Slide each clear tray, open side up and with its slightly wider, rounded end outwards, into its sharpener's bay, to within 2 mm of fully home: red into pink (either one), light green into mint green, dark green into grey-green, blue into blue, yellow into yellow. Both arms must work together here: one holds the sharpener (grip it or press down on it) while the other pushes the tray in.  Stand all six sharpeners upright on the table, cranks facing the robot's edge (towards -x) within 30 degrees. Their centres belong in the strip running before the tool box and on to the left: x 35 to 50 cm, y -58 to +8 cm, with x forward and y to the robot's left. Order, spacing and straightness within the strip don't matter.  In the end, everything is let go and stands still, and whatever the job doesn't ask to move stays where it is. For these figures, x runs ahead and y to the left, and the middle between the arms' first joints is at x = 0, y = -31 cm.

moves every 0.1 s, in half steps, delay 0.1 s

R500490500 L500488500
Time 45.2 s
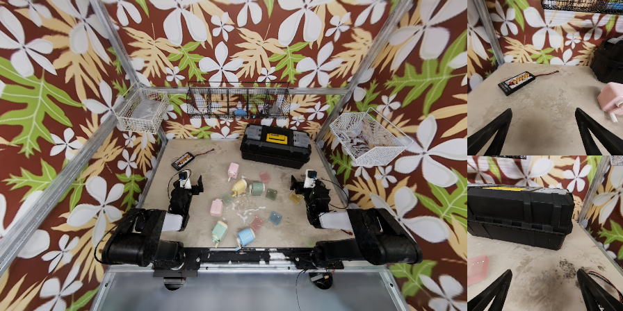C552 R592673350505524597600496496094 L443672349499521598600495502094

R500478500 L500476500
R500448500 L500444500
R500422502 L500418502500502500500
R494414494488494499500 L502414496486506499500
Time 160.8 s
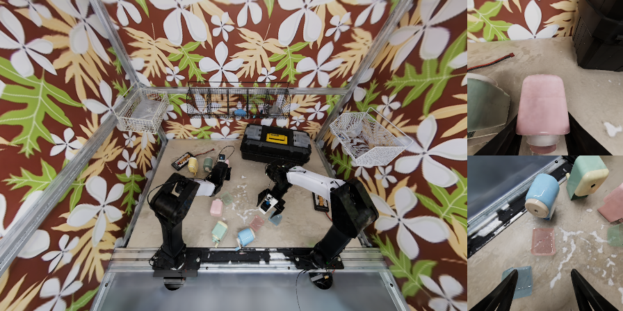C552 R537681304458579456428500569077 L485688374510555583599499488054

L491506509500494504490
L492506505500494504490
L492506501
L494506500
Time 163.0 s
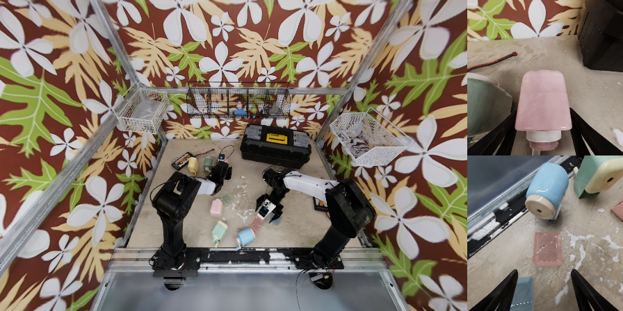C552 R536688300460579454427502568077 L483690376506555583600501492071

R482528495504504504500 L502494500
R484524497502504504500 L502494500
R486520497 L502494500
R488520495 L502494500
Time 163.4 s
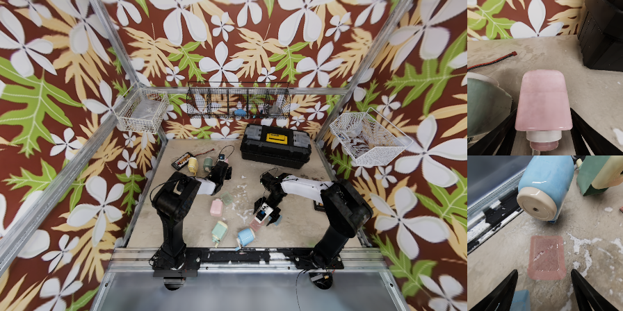C552 R533692299459580456427501568077 L483690376507556583600501491071

R489518491 L502492502
R491514491 L502490502
R491514491 L502490502
R493514491 L502492502
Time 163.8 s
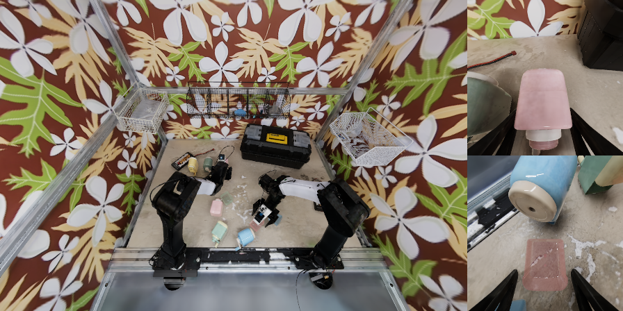C552 R532695298459580456427500569077 L483690376507556583600501491071

R494510494 L502492502
R496506496 L500494502
R498502498 L500494502
R498502496 L500494502
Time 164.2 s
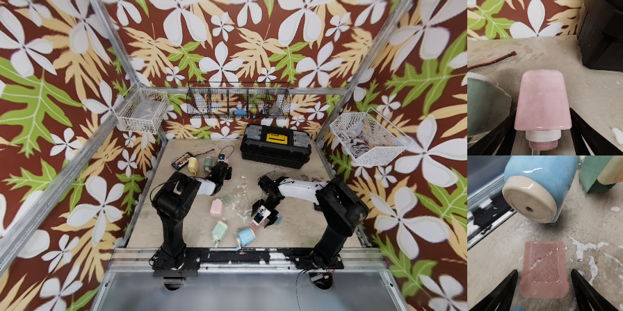C552 R531696297459580456427500569077 L483690376507555583600500491071

R498502496 L500494500
R498502496 L500494500
R500502496
hold
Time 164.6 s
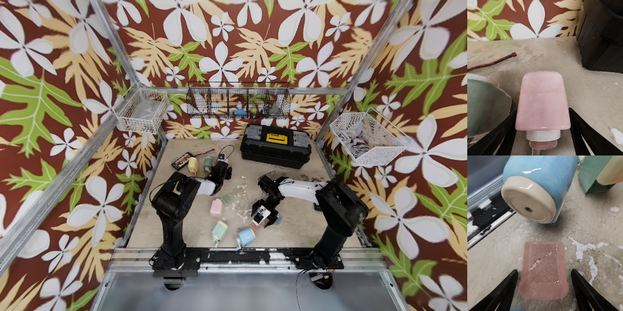C552 R531696297458579456428500569077 L483689376508555583600500491071

hold
hold
hold
hold
R500500500500500500460 L500492500
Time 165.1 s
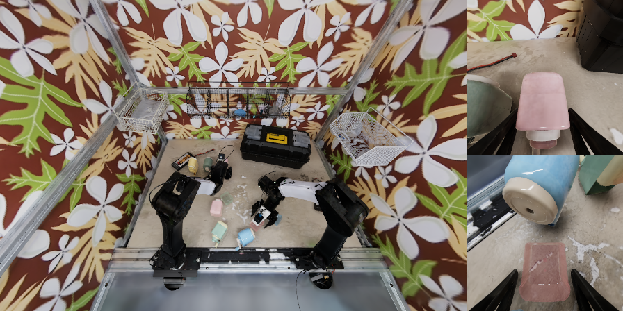C552 R531696297458579456428500569077 L483689376508555583600500491071

R500500500500500500460 L500482500
R500500500500500500460 L500454496496500502500
R500500500500500500460 L498430494494500502500
R500500500500500500460 L499422480480500503500
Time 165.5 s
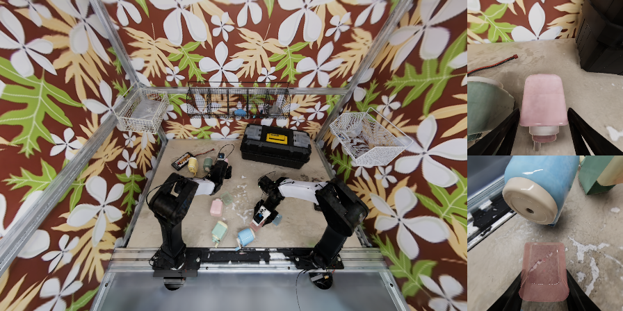C552 R531696297458579456428500569053 L483685375507555583600500491071

R500500500500500500460 L500430466468500504500
R500488500 L497468434454502505510
R500478500 L493506405441502508510
R500478500 L490534413447502508506
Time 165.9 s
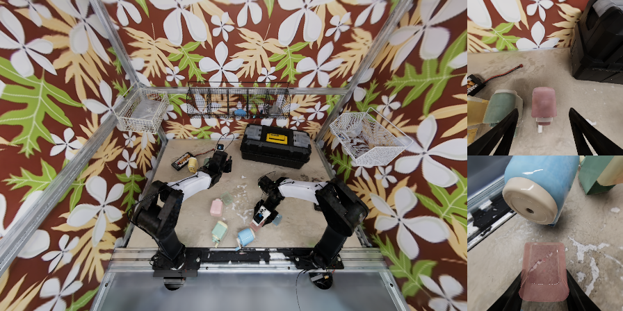C552 R531696297458579455428500569053 L482670371507564577600500491080

R500462500500508500490 L494536407451502509500
R500448502502514502490 L497528404456502505500
R498440502504518504490 L497514402458500503500
R502444498502526504490 L497506400460500503500
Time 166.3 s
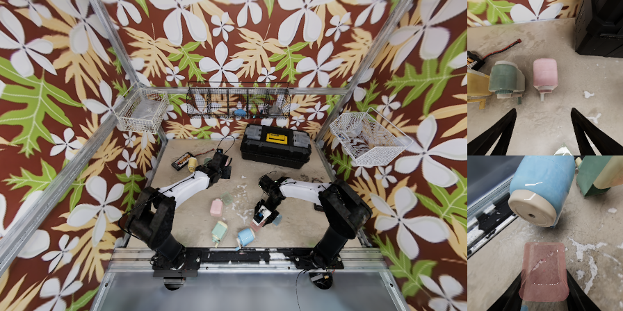C552 R531693297457579457430501571053 L481673360506577563599501489081

R507458488498534502490 L495510395458500505500
R509468489496538500490 L495510397458500505500
R508464497498540502490 L493508395458500505500
R506460502502542506490 L493504395458498505500
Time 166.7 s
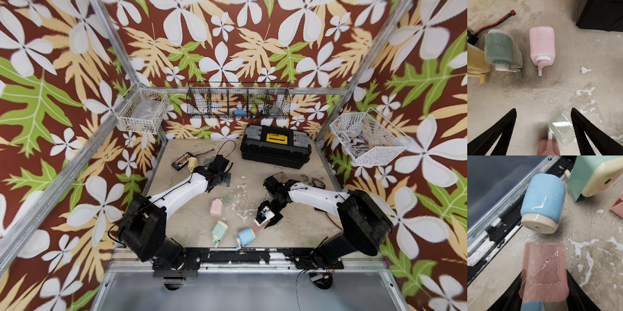C552 R533688293451579462441502580053 L480674346505587549599501488081

R506458502502542506490 L493502397460498505500
R508454497504544506490 L493502395458498505500
R508452497504544506490 L491502399457498507500
R510454497502540506490 L490500407459498507500
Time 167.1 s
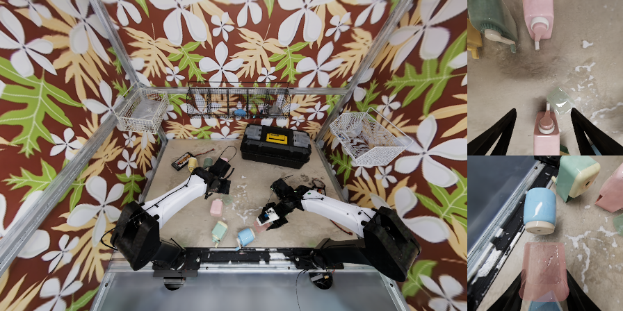C552 R536682290443578474460501592053 L480674331504595531599500487081

R504466504502530504490 L493500431468498506500
R506472504502530502490 L492498439468498506500
R508476503502532502490 L494498443468498506500
R510474501504532502490 L496498446468498506500
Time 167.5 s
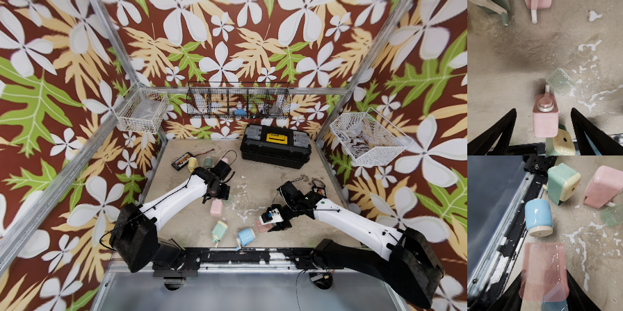C552 R537678289439576480472503596053 L479674323503598520599500487081

R508474507506530500490 L496502450470498506500
R505482512506522498490 L495506458473500508500
R505486510506524498490 L495508464473500508500
R507486509506528498490 L496508468475500508500
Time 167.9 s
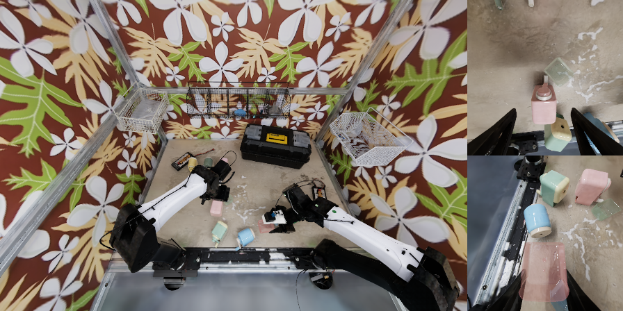C552 R538675287436575487484504599053 L479672319503599512599498487081

R508482507508534499490 L496508468475500508500
R505480512510532501490 L494508470477500508500
R503484516510532501490 L496508474479500509500
R503486520510534501490 L495506480483500507500
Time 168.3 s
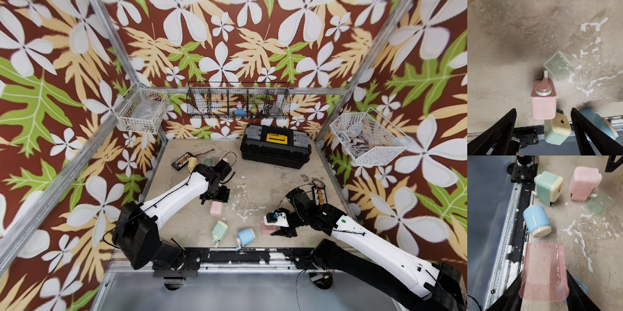C552 R539673285435576494496505600053 L479672317502600507599499487081

R500486522510526501490 L495506482485500507500
R498486526512520503490 L495506484487500507500
R496488528512512503490 L495506486487498507500
R496488526514508503490 L497506488490500505500
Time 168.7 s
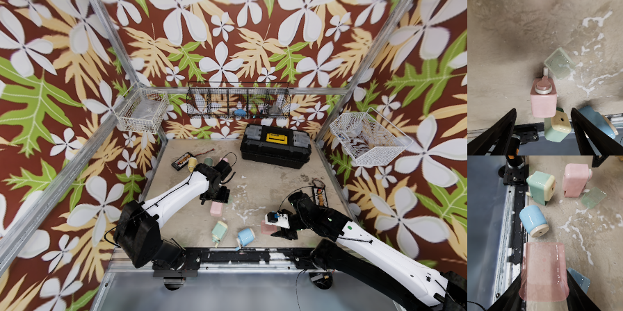C552 R540673285435576500506506600053 L479673316501600503599499487081

R496488524514506503490 L497504490494500504500
R494486524514506503490 L499500492
R495490520512504503490 L500500496
R497490516510502503490
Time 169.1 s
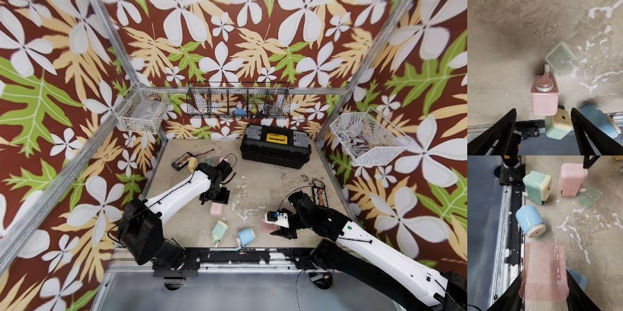C552 R540673287435576503509503600053 L478673315499600500599501486081

R497492510506502502490
R498494504
R498496502
hold
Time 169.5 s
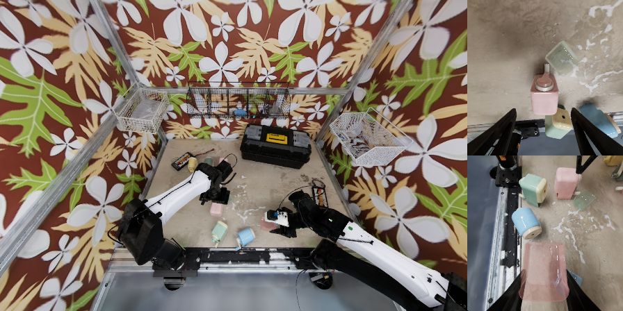C552 R540672288435576506510501600053 L478673314499600500599501487081

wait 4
L502512500
L502524500
L500544498
L496558494
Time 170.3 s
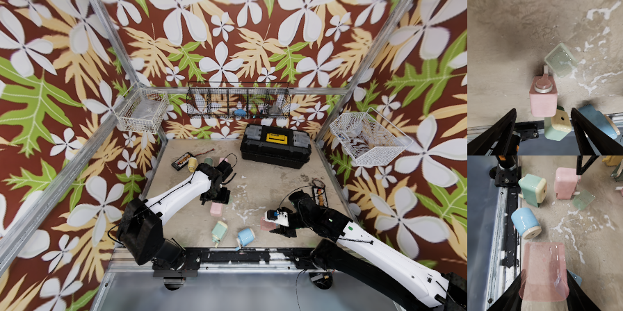C552 R540672288435576506510501600053 L479674315500600501599500487081

L498558494
L500546498
L502538502
L502534502
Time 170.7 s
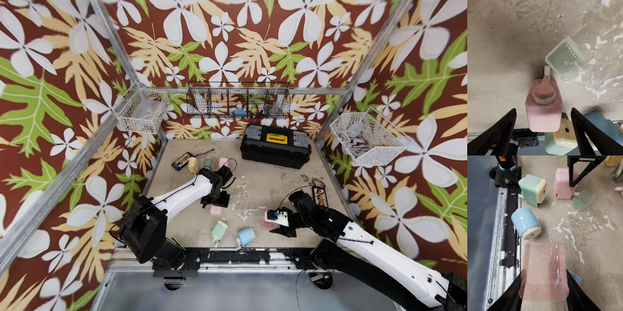C552 R540672288435575506510500600053 L478682314500600500599500487081

L500534500
L498532496
L496530496
L496524496
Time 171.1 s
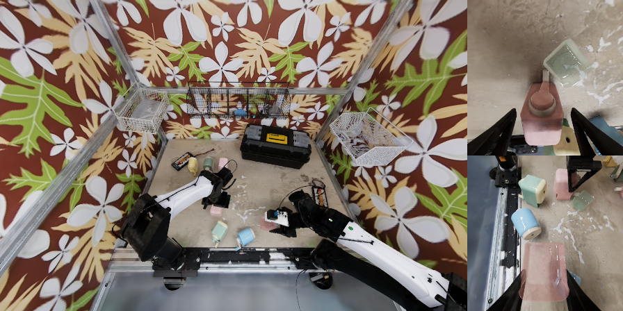C552 R540671288435575506510500600053 L479685315500600501599500487081

L496524496
L496524496
L494522494
L493518491
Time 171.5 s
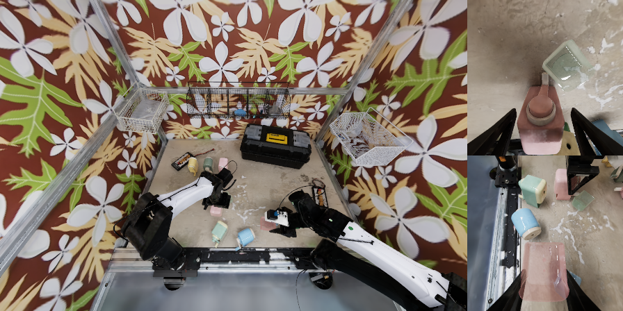C552 R540671288435575506510500600053 L479687315501600501599499487081

L493514491
L493512491
L493512491
L493510491
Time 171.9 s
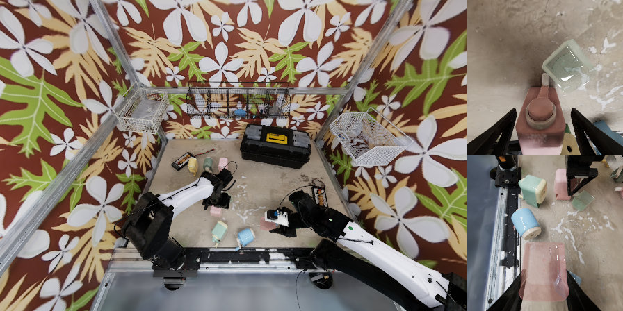C552 R540671288435575506510500600053 L479688315501600501599499487081

L494508494
L496506498
L498504498
hold
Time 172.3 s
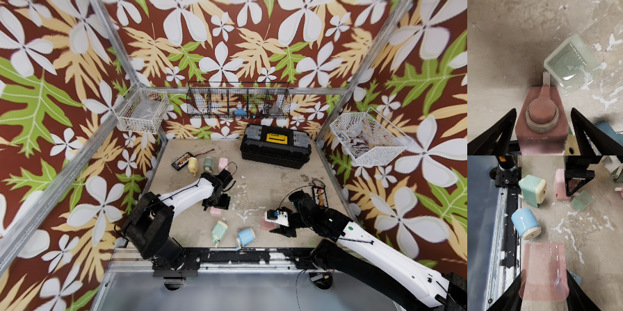C552 R540671288435575506510500600053 L479689314500600500599500487081

hold
hold
hold
L500500502500498500460
L500500502500498500460
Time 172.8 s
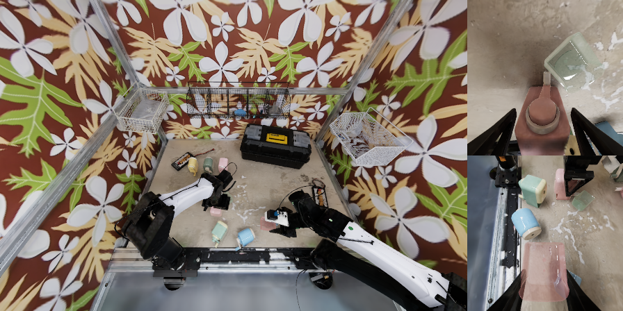C552 R540671288435575506510500600053 L479689314500600500599500487072

L500500500500498500460
L500500502500500500460
L500500502500500500460
L500498502500500500460
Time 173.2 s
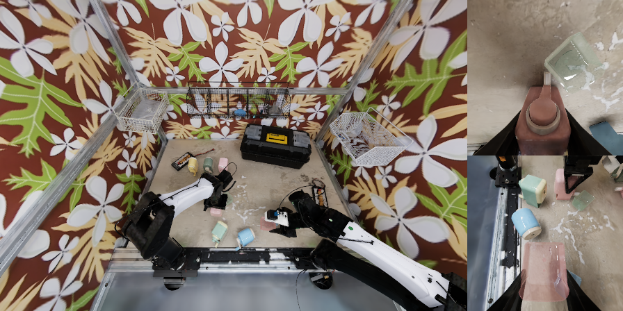C552 R540671288435575506510501600053 L479689314500600500599500487054

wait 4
L500488500
L500476500
L500446500
L502418502
L506394502502492498490
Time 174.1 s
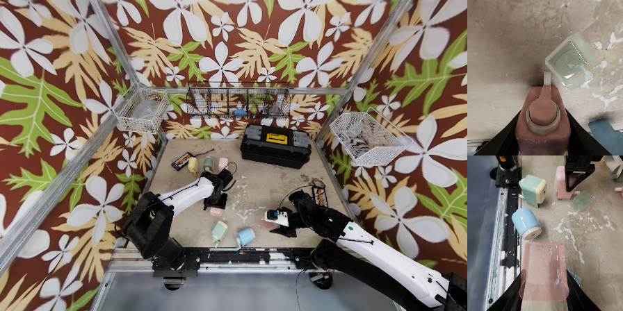C552 R540671288435575506510501600053 L479685315499600499599501487054

L504384496500484498490
L511388491500470500490
L517398487498460500490
L531432486496452502490
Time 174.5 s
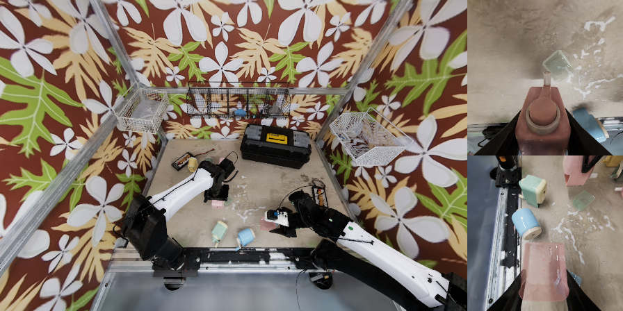C552 R540671288435575506510501600053 L482671317500600501600500496054

L539464491494446502490
L552506496494444504490
L562528502494444502490
L550520504498456500490
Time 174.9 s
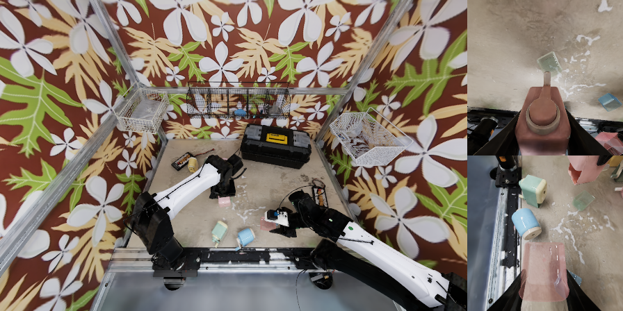C552 R540671288435575506510501600053 L489667317499600499598501519054

L559518514502458496490
L567518519506456494490
L565516519506462494490
L569524519504458496490
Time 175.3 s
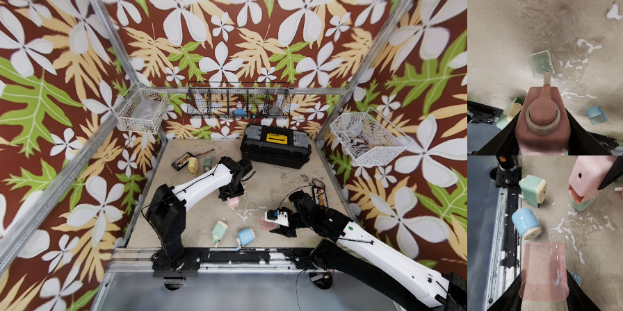C552 R540671288435575506510501600053 L498672318498600498592503538054

L571524521504452496490
L573524521504446494490
L567522517504444496490
L553520512504442496490
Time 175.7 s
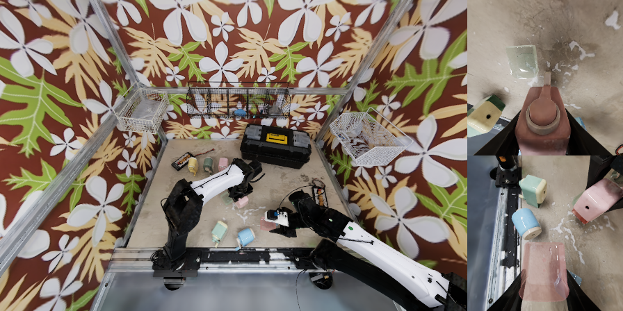C552 R540671288435575506510501600053 L508679321498600498582503557054

L545518511504444496490
L530526506504454496490
L522534506502466496490
L514534503502480496490
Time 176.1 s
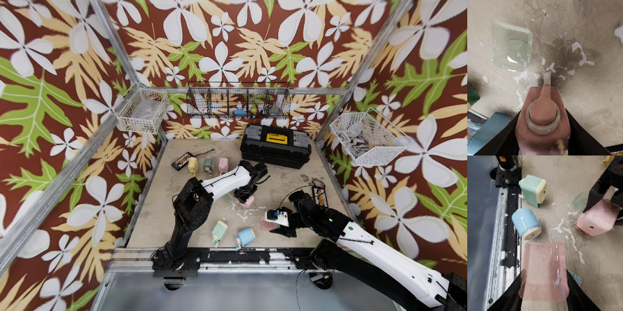C552 R540671288435575506510501600053 L514684323499600499565502576054

L506536498500490498490
L502528494
L502520496
L502510496
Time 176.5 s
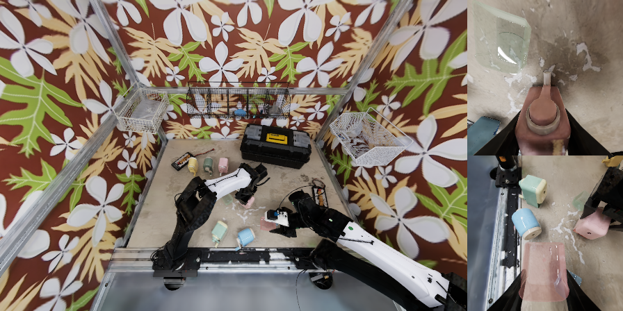C552 R540671288435575506510501600053 L515689323500600499561501580054

L502506494
L500504494500500500532
L500504494500500502532
L498504494500500502527
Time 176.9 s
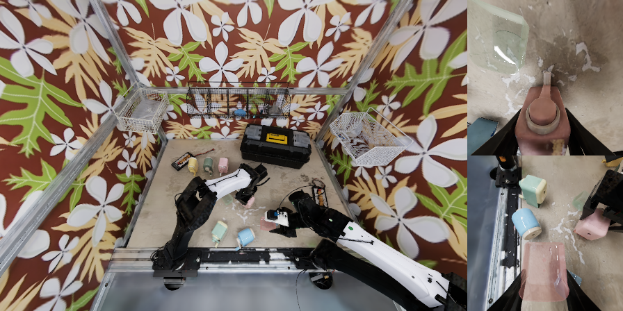C552 R540671288435575506510501600053 L515689324501600500560500580084

L497504492
L497504492
L496502496
hold
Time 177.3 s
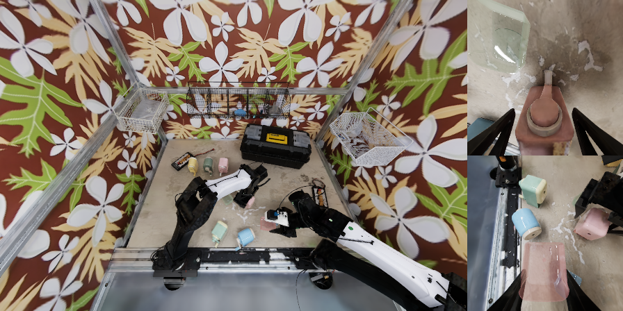C552 R540671288435575506510501600053 L515690323500600499560501580084

hold
L498482500
L498468500
L498434500
L502404502
L500400502
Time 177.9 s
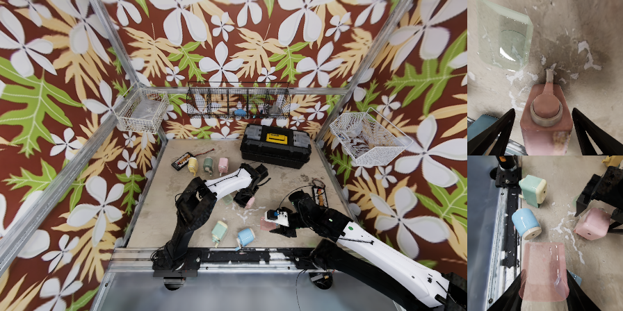C552 R540671288435575506510501600053 L515686323499600499560501580084

L494410496
L487440489498542502500
L489458491498586502500
L492468493500622500500
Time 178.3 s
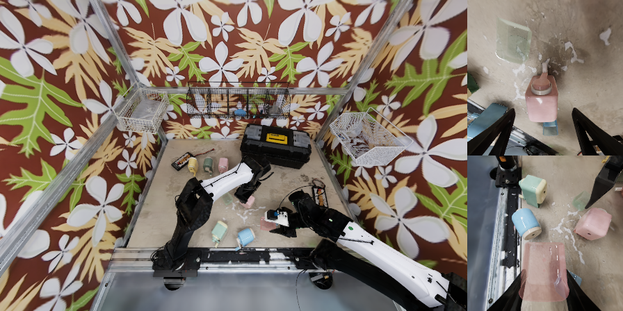C552 R540671288435575506510501600053 L516677324499600499566502575084

L498468498500640496500
L500470500502650494500
L502472502502654494500
L504472502503658492500
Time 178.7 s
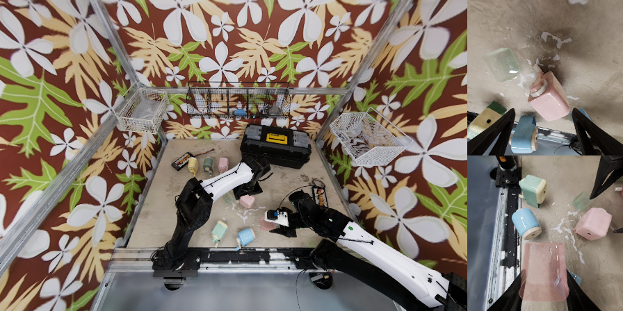C552 R540671288435575506510501600053 L515677323497600497597504522084

L504472502503658492500
L504472502503660492500
L504472502503660492500
L504472502503660492500
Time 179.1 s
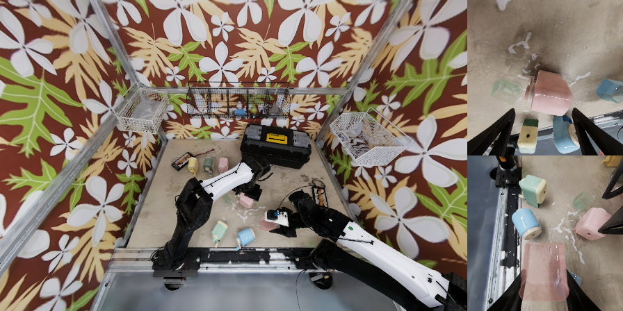C552 R540671288435575506510501600053 L515677323497600497587502451084

L504472502503660492500
L504472502503660492500
L504472502503660492500
L504472502503660492500
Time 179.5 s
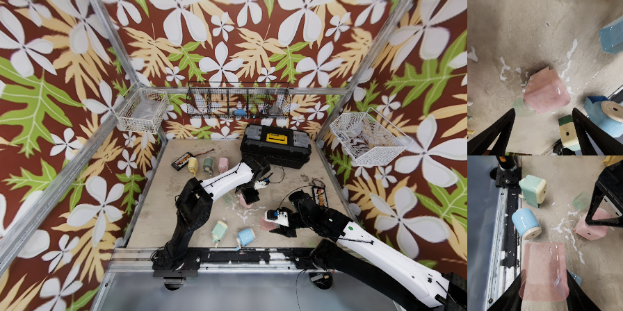C552 R540671288435575506510501600053 L515677323497600497523498403084

L504472502503660492500
L506470502501618484500
L508472501498578478500
L508472501491544463500
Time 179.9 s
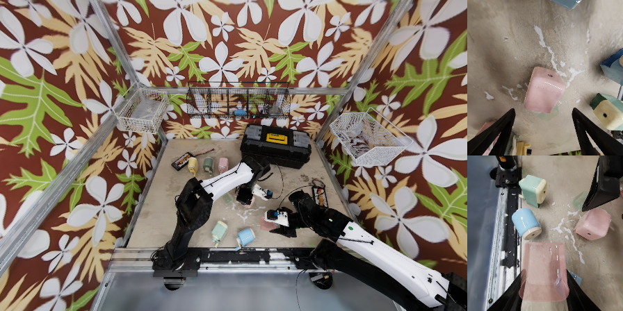C552 R540671288435575506510501600053 L514677323496600498467497406084

L514470499485528451500
L516468503480518442500
L524466502480516438500
L530466498478516436500
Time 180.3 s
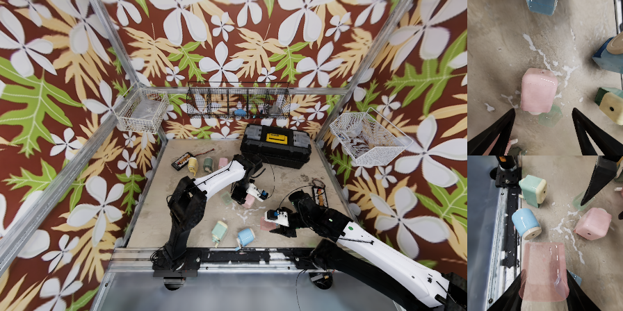C552 R540671288435575506510501600053 L512677323510599489455494411084

L532466494477518434500
L532462494477516432500
L532458494477516432500
L530456494477516432500
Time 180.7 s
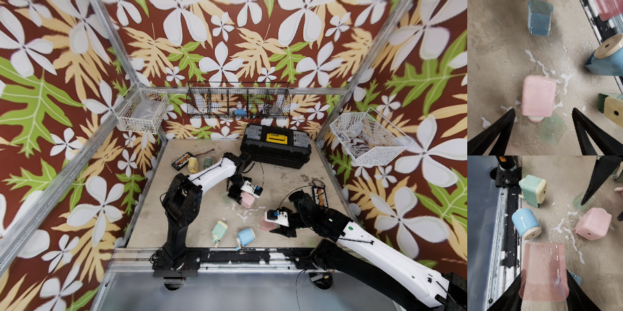C552 R540671288435575506510501600053 L513678323532591475451493413084

L530454494477514432500
L529462492475514434500
L525470492470514436500
L525476492468514438500
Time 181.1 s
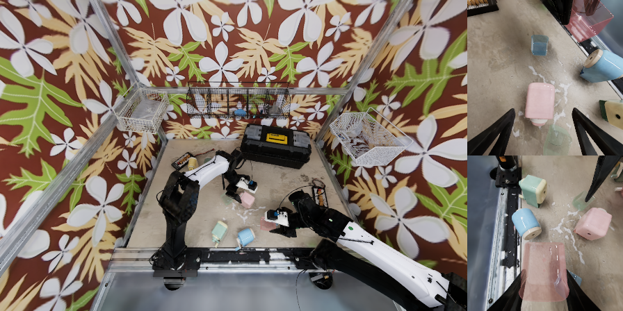C552 R540671288435575506510501600053 L515675323552577463446496416084

L519476491466512439500
L519468493472510446500
L518460497477508450500
L516458499487504461500
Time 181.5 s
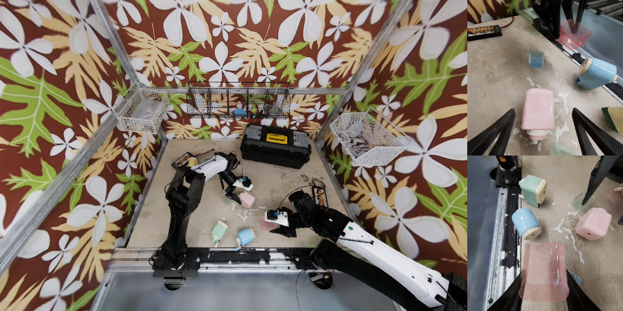C552 R540671288435575506510501600053 L516677322563558449441494420084

L512460499492502471500
L510466501496498478500
L508470505495498482500
L508472505497498484500
